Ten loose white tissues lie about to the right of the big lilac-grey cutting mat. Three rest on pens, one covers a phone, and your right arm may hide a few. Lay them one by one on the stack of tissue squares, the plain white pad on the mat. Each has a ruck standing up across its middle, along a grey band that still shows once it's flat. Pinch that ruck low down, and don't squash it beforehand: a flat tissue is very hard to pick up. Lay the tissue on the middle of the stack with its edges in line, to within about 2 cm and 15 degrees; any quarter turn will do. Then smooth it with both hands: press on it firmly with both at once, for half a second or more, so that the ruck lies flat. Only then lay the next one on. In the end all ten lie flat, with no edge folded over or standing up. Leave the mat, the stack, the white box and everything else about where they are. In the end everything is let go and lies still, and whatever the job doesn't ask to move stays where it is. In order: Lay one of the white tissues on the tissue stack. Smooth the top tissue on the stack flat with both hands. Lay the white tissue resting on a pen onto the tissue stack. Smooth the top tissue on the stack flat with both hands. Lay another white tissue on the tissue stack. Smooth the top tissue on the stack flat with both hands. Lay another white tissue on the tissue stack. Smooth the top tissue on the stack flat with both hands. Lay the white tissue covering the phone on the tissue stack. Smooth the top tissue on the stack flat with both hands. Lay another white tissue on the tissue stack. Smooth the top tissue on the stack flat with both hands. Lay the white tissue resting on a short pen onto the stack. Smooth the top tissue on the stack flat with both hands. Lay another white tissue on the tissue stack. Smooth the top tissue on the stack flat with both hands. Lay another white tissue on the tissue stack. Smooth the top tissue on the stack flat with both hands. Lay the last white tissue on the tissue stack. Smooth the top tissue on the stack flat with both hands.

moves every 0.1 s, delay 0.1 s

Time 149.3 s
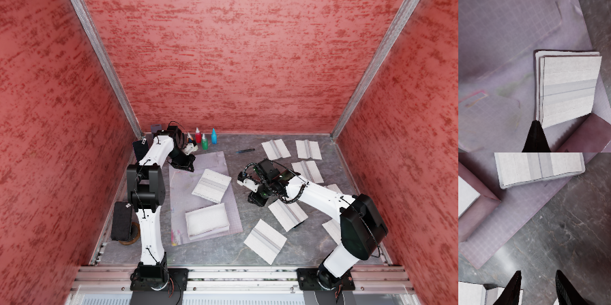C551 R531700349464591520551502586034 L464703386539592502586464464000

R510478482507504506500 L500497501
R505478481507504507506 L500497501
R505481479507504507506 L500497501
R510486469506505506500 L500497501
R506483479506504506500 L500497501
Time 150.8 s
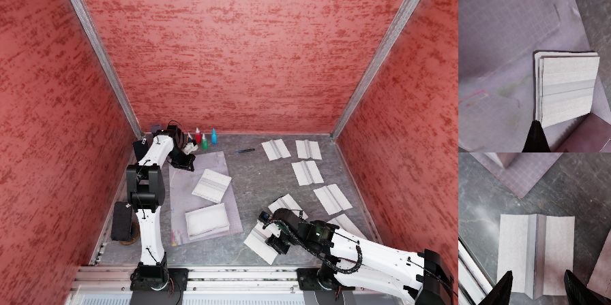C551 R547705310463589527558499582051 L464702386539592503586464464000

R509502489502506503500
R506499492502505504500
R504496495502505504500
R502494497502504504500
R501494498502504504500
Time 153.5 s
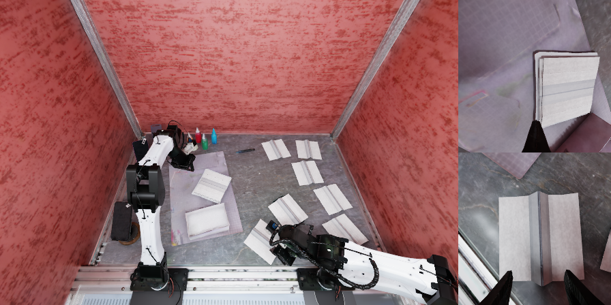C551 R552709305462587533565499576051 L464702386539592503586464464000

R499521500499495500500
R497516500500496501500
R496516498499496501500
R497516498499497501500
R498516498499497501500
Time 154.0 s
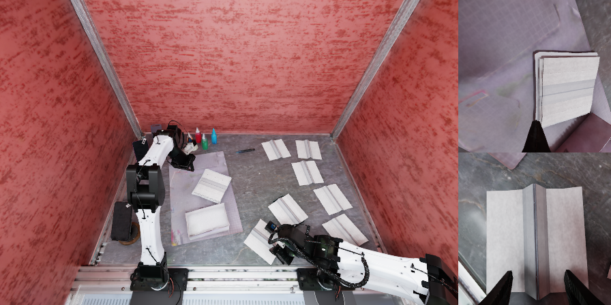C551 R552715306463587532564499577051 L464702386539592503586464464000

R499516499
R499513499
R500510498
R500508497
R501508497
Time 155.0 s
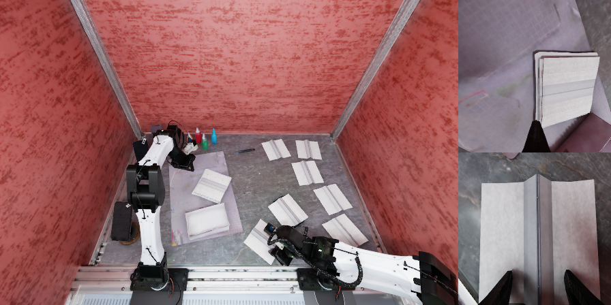C551 R551719306462587531562500578051 L464702386539592503586464464000

hold
R501502499
R502501499
R502501499
R502501499
R502501499
R502501499
R502501499
R502501499
R502501499500500499460
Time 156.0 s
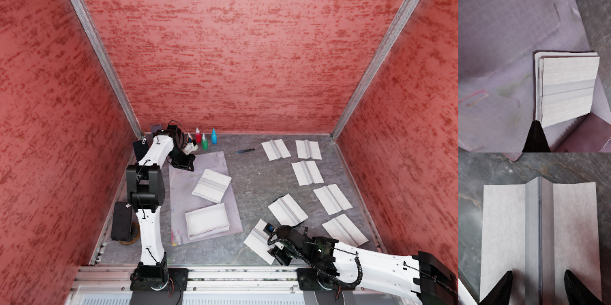C551 R551719306461587531562500579051 L464702386539592503586464464000

R502501499500500499460
R501501499500500499466
R504504498499500498487
R503503498
R502503499
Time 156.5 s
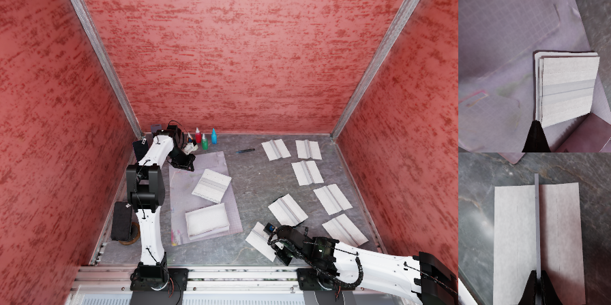C551 R551718306460586532562500579003 L464702386539592503586464464000

R502503499
R502485499
R502467499
R501448499
R498433501500498501498
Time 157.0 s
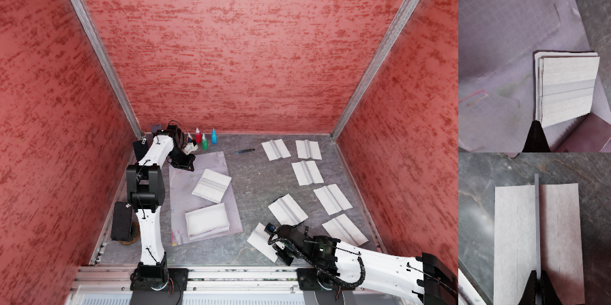C551 R552716305464588530562499579002 L464702386539592503586464464000

R495424504501496502498
R497423506500495502498
R494440516500494501498
R490458525500493500498
R485471531500492500498
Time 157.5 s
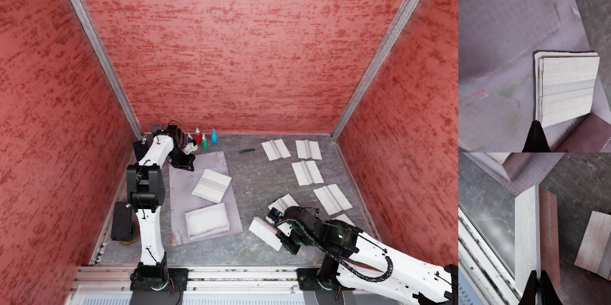C551 R551690309461587529561500579002 L464702386539592503586464464000

R484477523501491502498
R479476528504491506498
R476478534505492507498
R472478544506493508498
R473478539507493509498
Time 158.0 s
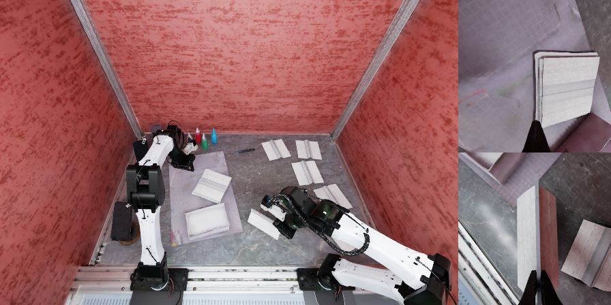C551 R548689319466592521557502582002 L464702386539592503586464464000

R472477540508493509498
R470475544509493510498
R467476552508493509498
R472478543508494509498
R473478543508494509498
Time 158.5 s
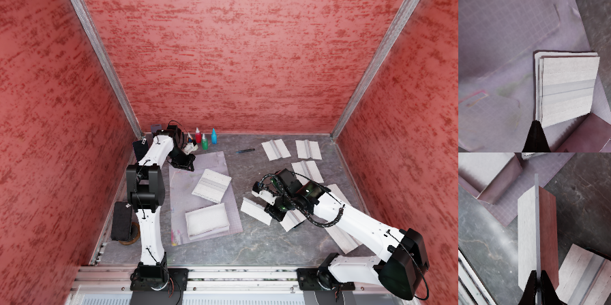C551 R542689332465592518553504585002 L464702386539592503586464464000

R472478544508494508498
R469478551508494508498
R474480543508495508498
R472480539508495508498
R468479539507494507498
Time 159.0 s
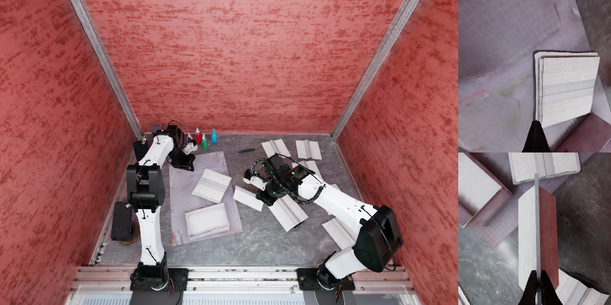C551 R535689346462591517549504587002 L464702386539592503586464464000

R461479544507494507498
R468481535506495506498
R467483528505495506498
R462482524505495506498
R454482528505495506498
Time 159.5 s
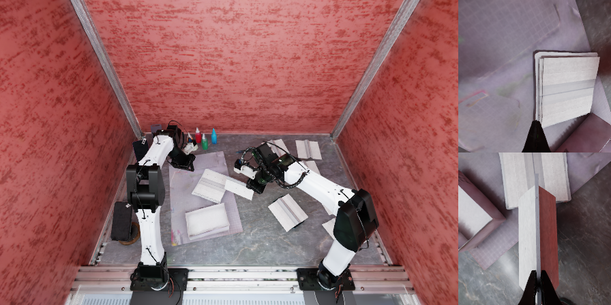C551 R525688358460590517546503589002 L464702386539592503586464464000

R461484520504495505498
R461487517503495505498
R461488517503496504498
R455488519503496505498
R461489515503497505498
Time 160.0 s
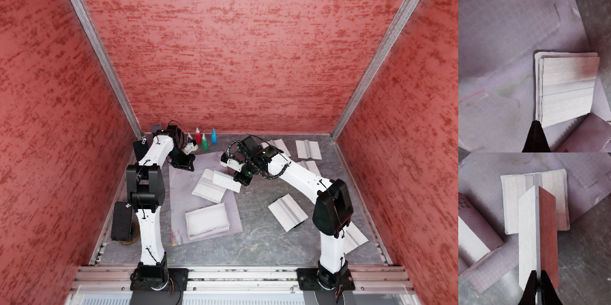C551 R511688366458589516541503591002 L464702386539592503586464464000

R468494511502498504498
R474496510502499504498
R475496511503500504498
R477496510503500505498
R479493510503500505498
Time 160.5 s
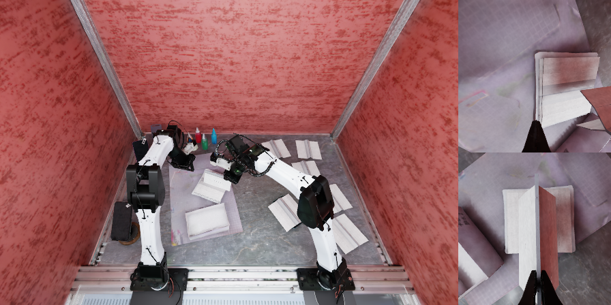C551 R501692369457589514538504592002 L464702386539592503586464464000

R481490511504500505498
R481489511505500505498
R482489509504500505498
R482490509504500505498
R482490510504500505498
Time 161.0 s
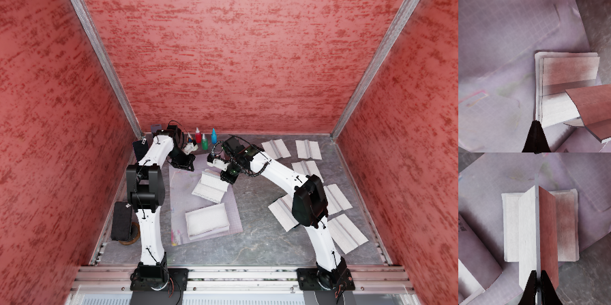C551 R498695370457589513538504593002 L464702386539592503586464464000

R484489509504501505498
R486487508504501505498
R488485507505500505498
R488484508505500505498
R489484508505500505498
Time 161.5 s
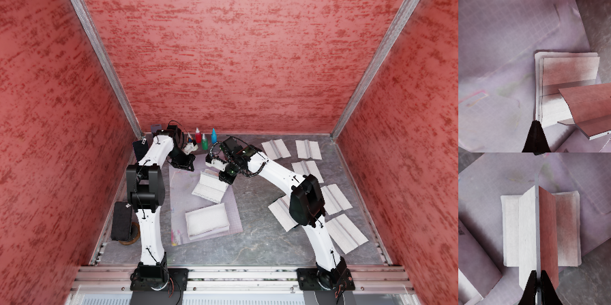C551 R497696370457590513538505592002 L464702386539592503586464464000

R488484508505500505498
R490486507504500505498
R492491506503500503498
R496496504
R498499502
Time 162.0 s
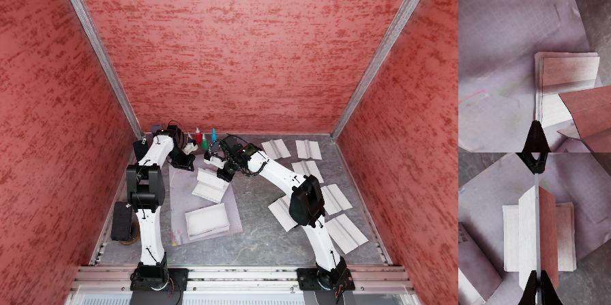C551 R494692372454587516538503593002 L464702386539592503586464464000

hold
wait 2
R500514500
R500527499
R501527499
R502529498
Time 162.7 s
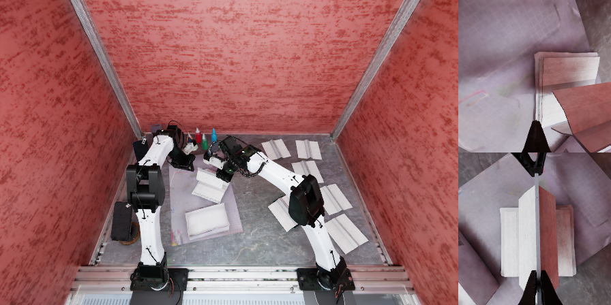C551 R494696372454587517538502593002 L464702386539592503586464464000

R499523501
R500525500
R501519499
R500517499
R500515499
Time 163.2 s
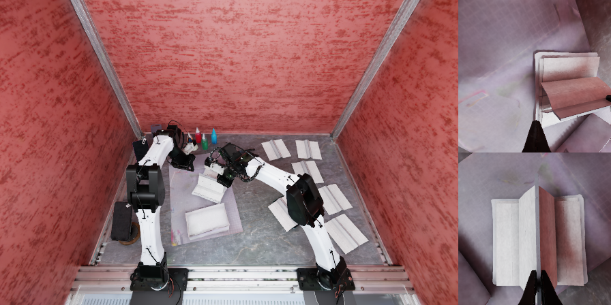C551 R494704372454587517538502593002 L464702386539592503586464464000

R501517498
R503518498
R503518497
R503518497
R503517497
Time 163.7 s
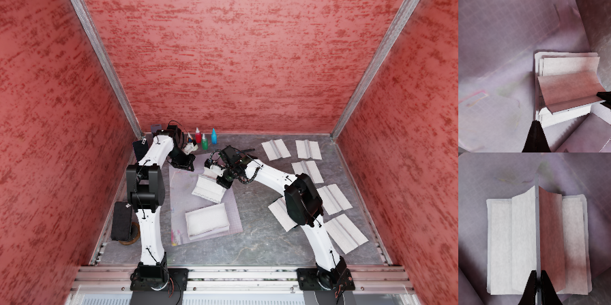C551 R493708373453587517538502593002 L464702386539592503586464464000

R503516497
R504513497
R504510496
R504508496
R504508496
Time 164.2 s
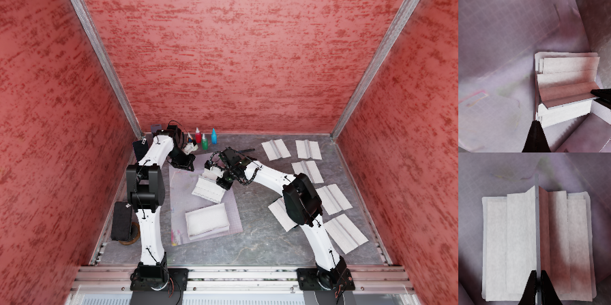C551 R493710373453586518538502593002 L464702386539592503586464464000

R504508496
R504508495
R504507496
R503504497
hold
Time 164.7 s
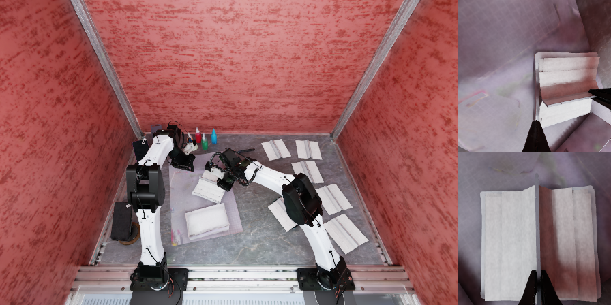C551 R494712372454587517538502593002 L464702386539592503586464464000

hold
hold
hold
R500499500500500500514
R500499500501500501512
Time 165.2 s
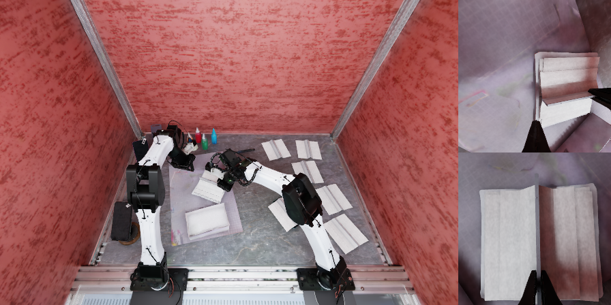C551 R494713372454587516538503593003 L464702386539592503586464464000

R500499500501500500509
hold
R499495502
R499494502
R499495502 L509505496
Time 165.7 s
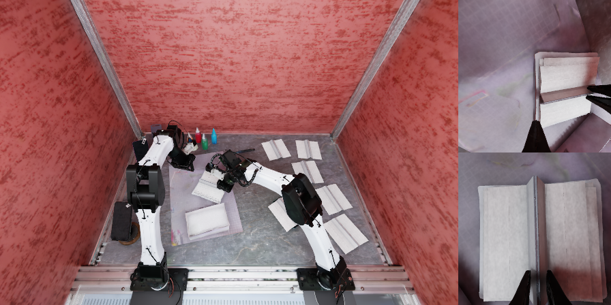C551 R494714372455588516538503593014 L464702386539592503586464464000

R499495502 L517510493
R499495502 L515509492
R498495502 L519505494
R498495502502500501500 L518500499505500500500
R499495502 L516500499505499500500
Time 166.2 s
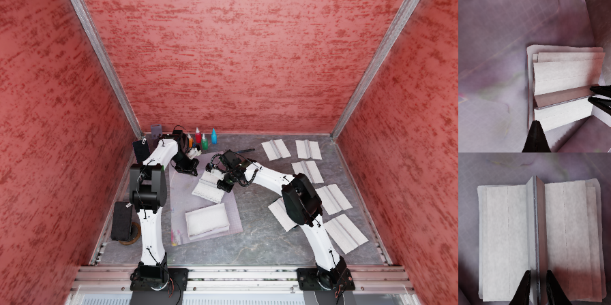C551 R494714372455588516538502592014 L468708383539592499586463465000

R499495501 L513499500504499500500
R499495501502500500500 L510500501504499500500
R500496500 L508500501504499500500
R500496500 L507501500503500500500
R500496500 L507500500503500500500
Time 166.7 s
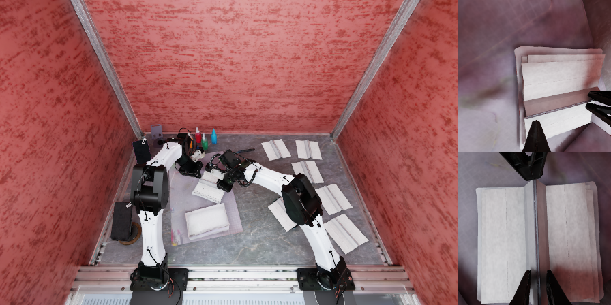C551 R494713372455587518538501592014 L472710381539592500586464465000

R500498500 L508500500503500500500
L508501499
L507499500
L505496501503500500500
L503495501503500500500
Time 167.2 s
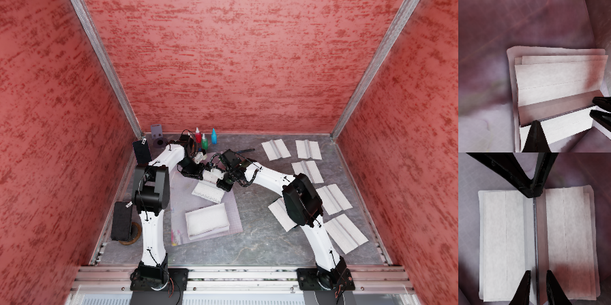C551 R494712372454587519538500592014 L474713381539592501586464465000

L502495500
L502495500
L502494500
L502494501
L502496501
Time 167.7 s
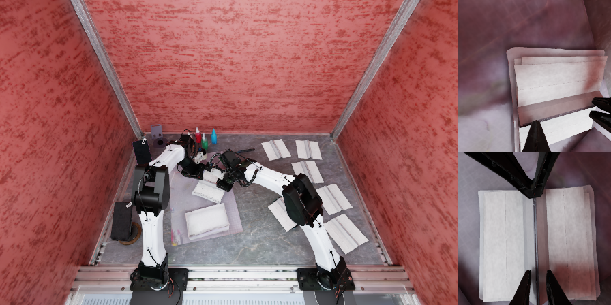C551 R494712372454587519538500592014 L475712381539592502587464465000

hold
hold
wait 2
R501502499500501500494 L500505500
R501504499500501500494 L500510500
R501507499 L500515499
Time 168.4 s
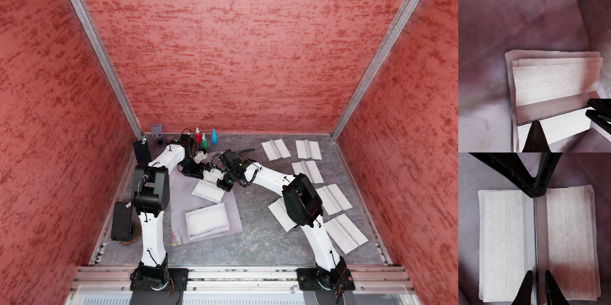C551 R494713372454587519538500592009 L475712381539592503586465464000

R500508500 L500518500
R501510500 L500519501
R501511500 L500518502
R501509500 L500516501
R502510500499501499500 L499515500
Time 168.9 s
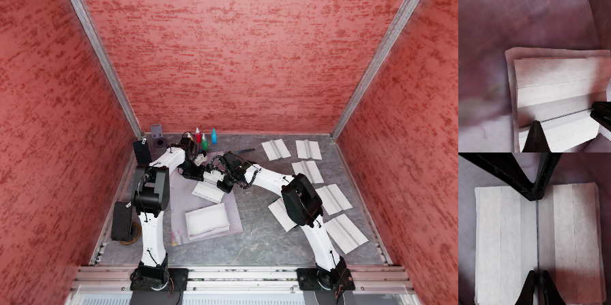C551 R494715372454587519538499592006 L475715381539592504586465464000

R503513499499501498500 L499515499
R503515498498500497500 L499516498497500501500
R503516498498500497500 L499517497496501501500
R504518498498500497500 L498518496496501501500
R504519497497500496500 L498518496496501501500
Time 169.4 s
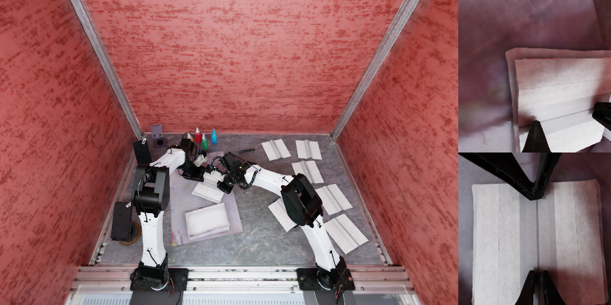C551 R494716372454587520538499592006 L475717381539592505586465463000

R504519497497500496500 L499518496495500501500
R504518497497501496500 L499518496495500501500
R504518497497501497500 L499518496495501501500
R504518497497500497500 L498518496496501501500
R504518497497500497500 L499518496495501501500
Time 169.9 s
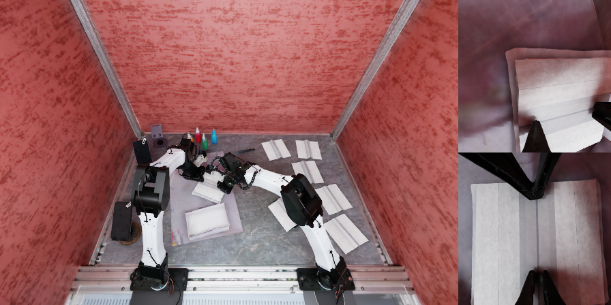C551 R494716372455587520538498592006 L475717381539592505586465463000

R504517497497500497500 L499517496496500501500
R504516497497500497500 L499516496496500501500
R504516497497500497500 L499516496496500501500
R504516497497500497500 L499516496496500501500
R504515497497500497500 L499516496496500501500
R504515497497500497500 L499516496496500501500
R504515497497500497500 L499516496496500501500
R504515497497500497500 L499516496496500501500
R504515497497500497500 L499516496496500501500
R504515497497500497500 L499516496496500501500
R504515497497500497500 L499516496497500501500
R502502499498500499500 L499503498
R500489501499500501500 L500490499499499500500
R501467500499503500500 L499470500
R502445500498505500500 L498450500
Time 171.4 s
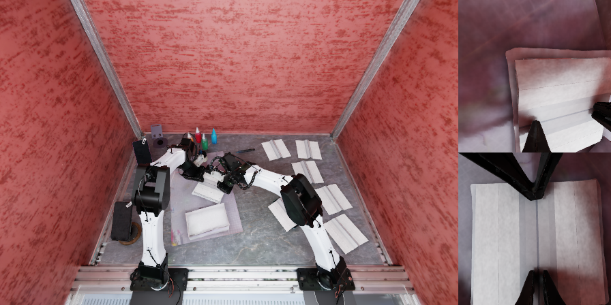C551 R494716372455587520538499592006 L475717381539592503587465464000

R508434498499509501510 L491446505
R513429496501511502510 L483453507
R519433491501512502506 L479464503
R527442487503512503506 L473477503
R535455484503511504506 L472486505
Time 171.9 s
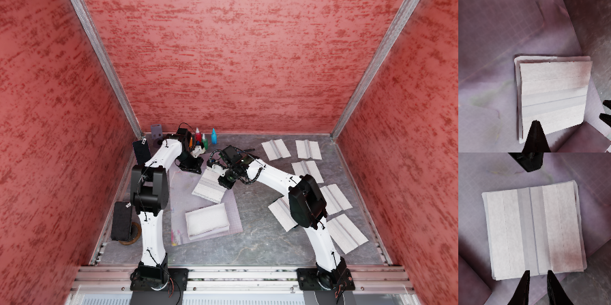C551 R498703371460589521547500588016 L472704384538592504587466465000

R542468481503511503500 L474494506
R539472486504511505506 L482495504
R538472492506512506506 L490492501
R538471495507512507500 L497489500
R524469501508509507500 L499488501502502498500
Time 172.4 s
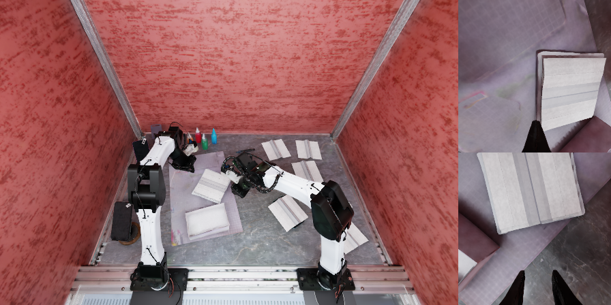C551 R515702359466592522557501582026 L464704386538593503587465466000

R523471500508508507506 L499488502502501498500
R526474498508509507506 L499488502502501498500
R537478491507510506500 L499490502
R526475498507508506500 L499493500
R524474500508508506506 L500495500
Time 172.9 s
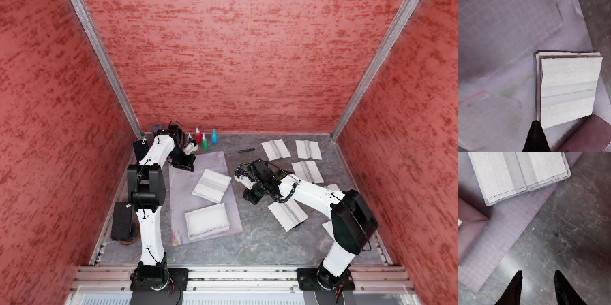C551 R528702354468591526564501577031 L464702387538592503587465464000

R526477498508508506506 L501497500
R537483491506510505500 L501497501
R540482490506511505506 L501497501
R539481491507511505506 L500497501
R538482490507510505500 L500498501
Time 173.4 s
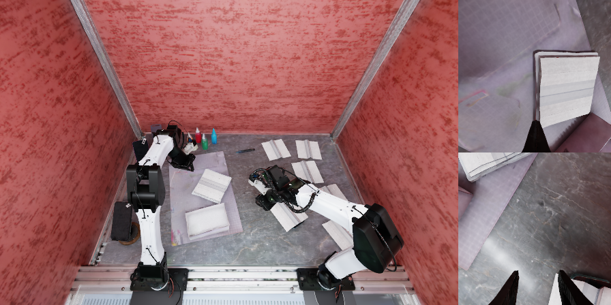C551 R541702348470591530571500570040 L464702386539592503586464464000

R539484490506510505506
R539486490506510504506 L500498501
R539488488505510504500
R540491485505509503506
R540493484504508502506
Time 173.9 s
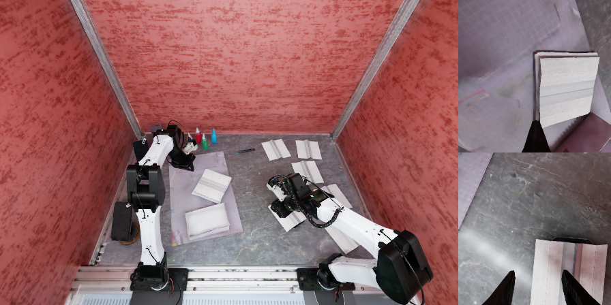C551 R558701342473589536580500560047 L464702386539592503586464464000

R537494484503507502500
R526494488503504502500
R519498489503501502500
R514501490502500502500
R513502491
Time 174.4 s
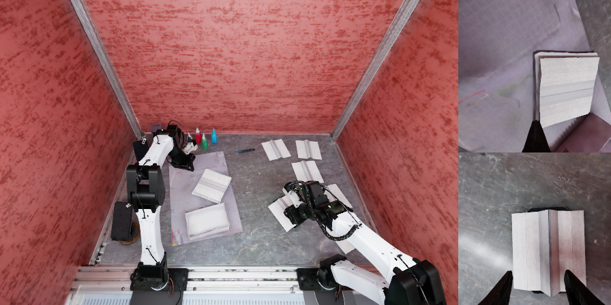C551 R571703337477589540586499551051 L464702386539592503586464464000

R511500494503500502500
R508498496504499502500
R506497497504499502500
R505495499505499502500
R504495500505499503500
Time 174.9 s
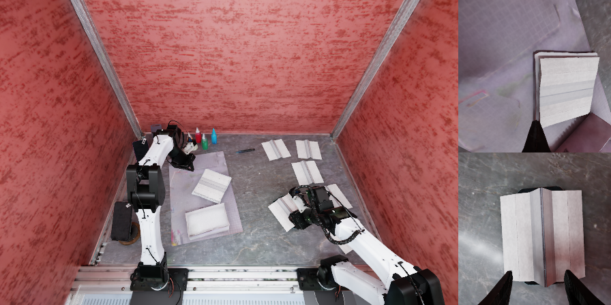C551 R576707334479590538587499549051 L464702386539592503586464464000

R504495501505499503500
R504494501505499503500
R501492503506499503500
R499490504506499503500
R497489505506498503500
